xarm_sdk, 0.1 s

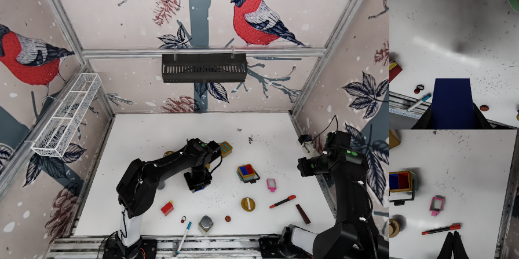R 252 -376 191, 41 7 -91, 16 -99 0, 0. L 211 39 91, -18 2 -98, 36 -93 -8, 41. Camera -119 49 883, 64 0 -77, -1 -100 -1
right.set_servo_cartesian([251.6, -376.0, 190.5, -179.9, -24.3, 9.3])
right.set_gripper_position(0)
left.set_servo_cartesian([210.7, 39.3, 91.0, -175.1, 9.3, 22.2])
left.set_gripper_position(387)

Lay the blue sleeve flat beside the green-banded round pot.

right.set_servo_cartesian([251.5, -376.1, 190.5, -179.8, -24.2, 9.2])
left.set_servo_cartesian([244.7, 36.2, 97.5, -170.6, -14.1, 20.4])
left.set_gripper_position(286)
